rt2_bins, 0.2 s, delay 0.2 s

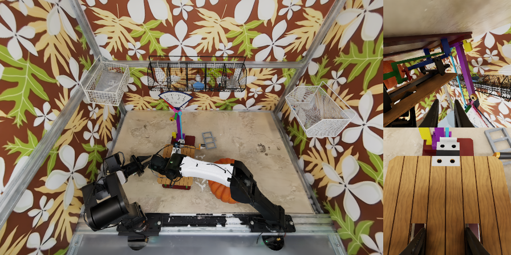R 260 140 116, 61 -3 -79, -7 -100 -1, 48. L 286 286 111, 65 -71 -29, 76 58 28, 19. Camera -118 66 881, 63 0 -78, 0 -100 0

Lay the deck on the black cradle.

0 132 128 128 128 128 128 242 128 128 128 128 128 128 200
